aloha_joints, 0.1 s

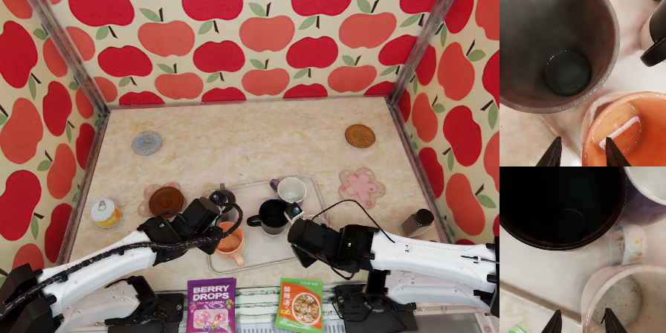R joints 66 57 32 -39 19 30, 141 -117 86, 45 24 -86, 52 -85 4, 36. L joints -50 61 33 -33 -8 -15, 180 119 83, 41 -30 -86, -56 -83 2, 36. Camera -135 20 890, 54 -1 -84, -4 -100 -2
[-0.880, 1.056, 0.580, -0.569, -0.133, -0.256, 0.39, 1.156, 0.999, 0.562, -0.686, 0.327, 0.518, 0.39]

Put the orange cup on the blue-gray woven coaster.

[-0.872, 1.081, 0.573, -0.538, -0.115, -0.257, 0.39, 1.142, 1.013, 0.533, -0.642, 0.322, 0.500, 0.39]
